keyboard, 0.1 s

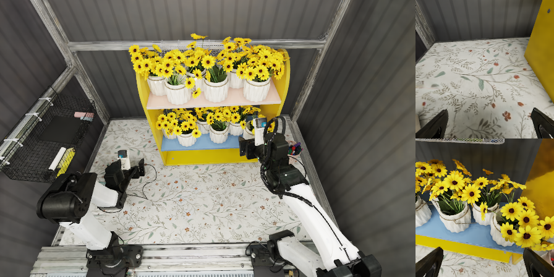R 159 582 475, -19 34 92, 98 0 20, 92. L -376 796 511, -2 32 95, 100 4 1, 92. Camera 879, -1 78 63, 100 2 0

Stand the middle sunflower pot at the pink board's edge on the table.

R> a12 r25 i1 q2
